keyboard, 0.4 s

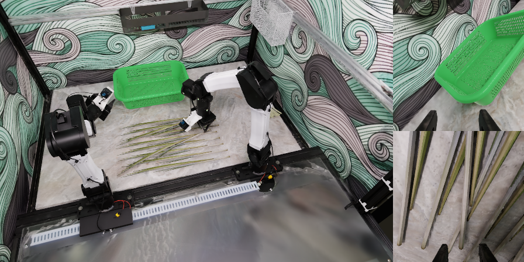R 31 877 788, 1 100 0, -57 0 82, 32. L -373 752 839, 30 16 94, 76 55 -34, 43. Camera 929, 0 75 66, 100 0 0

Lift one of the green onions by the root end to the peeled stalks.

R> f2 w1 L> x1
